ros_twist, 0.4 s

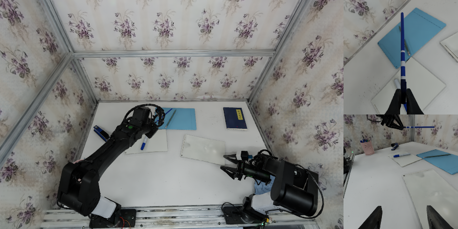R 210 -226 112, 43 89 -14, 89 -44 -9, 60. L 390 128 193, 67 -30 -68, -63 -72 -30, 5. Camera -129 56 882, 65 -3 -76, -3 -100 2

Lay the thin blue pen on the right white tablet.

right_twist: {linear: {x: 0.000, y: 0.000, z: 0.000}, angular: {x: 0.00, y: 0.00, z: 0.00}}
right_gripper: {position: 0.060}
left_twist: {linear: {x: -0.043, y: -0.105, z: -0.046}, angular: {x: -0.13, y: 0.11, z: -0.10}}
left_gripper: {position: 0.003}
